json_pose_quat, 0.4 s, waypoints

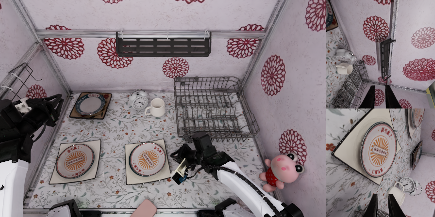R 225 -109 142, 32 67 -67, 32 59 74, 18. L 329 318 409, 95 -26 -19, 19 -3 98, 17. Camera -112 -56 896, 63 0 -78, 0 -100 0
{"right": {"position": [0.225, -0.109, 0.142], "rotation": [0.083, 0.220, 0.888, 0.396], "gripper": 0.018}, "left": {"position": [0.329, 0.318, 0.409], "rotation": [0.508, 0.609, 0.474, 0.382], "gripper": 0.017}}

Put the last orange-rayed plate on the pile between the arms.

{"right": {"position": [0.225, -0.108, 0.149], "rotation": [0.082, 0.216, 0.886, 0.403]}, "left": {"rotation": [0.507, 0.610, 0.474, 0.382], "gripper": 0.018}}
